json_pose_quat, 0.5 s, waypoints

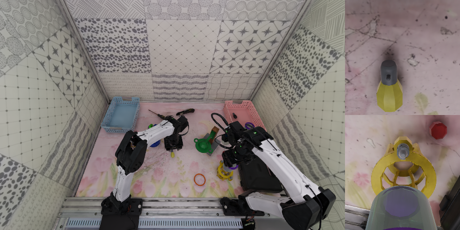R 164 -236 185, -1 0 -100, 29 -96 -1, 63. L 286 46 70, -6 -5 -100, 14 -99 4, 43. Camera -112 59 886, 63 0 -77, 1 -100 1
{"right": {"position": [0.164, -0.236, 0.185], "rotation": [0.002, -0.989, -0.146, 0.005], "gripper": 0.063}, "left": {"position": [0.286, 0.046, 0.070], "rotation": [0.022, 0.997, 0.067, -0.030], "gripper": 0.043}}

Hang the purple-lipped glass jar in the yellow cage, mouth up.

{"right": {"position": [0.166, -0.236, 0.183], "rotation": [0.003, -0.989, -0.146, 0.003], "gripper": 0.058}, "left": {"position": [0.279, 0.052, 0.068], "rotation": [0.003, 0.997, 0.068, -0.042], "gripper": 0.042}}
